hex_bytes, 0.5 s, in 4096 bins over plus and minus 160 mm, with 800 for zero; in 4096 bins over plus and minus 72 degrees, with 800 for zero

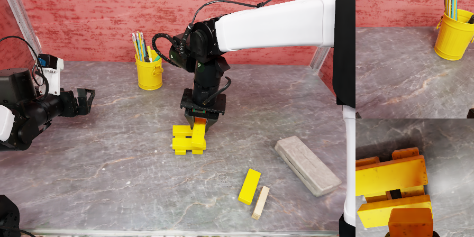R 66 412 419, -2 100 1, 98 2 -18, 29. L -269 378 504, 22 30 93, 97 -11 -20, 90. Camera 495, 2 68 73, 100 -2 0

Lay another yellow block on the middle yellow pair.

90F64992A7FF7F877CCA7800800800800800800000
